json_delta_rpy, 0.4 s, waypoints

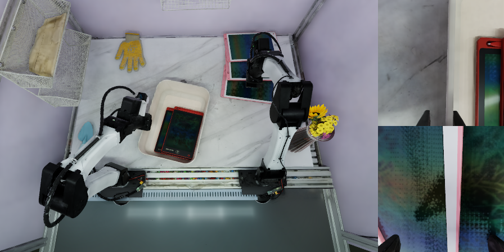R 485 -293 31, 27 -2 -96, -96 7 -27, 85. L 257 200 64, 42 -22 -88, -23 -97 13, 20. Camera -45 4 911, 30 1 -95, -1 -100 -1

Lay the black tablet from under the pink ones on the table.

{"right": {"position": {"x": -79.3, "y": 60.8, "z": 84.0}, "rotation": {"roll": -2.6, "pitch": 2.5, "yaw": 14.9}, "grip": 0.99}, "left": {"position": {"x": -18.1, "y": 4.6, "z": 43.8}, "rotation": {"roll": -1.4, "pitch": -0.4, "yaw": -0.8}}}
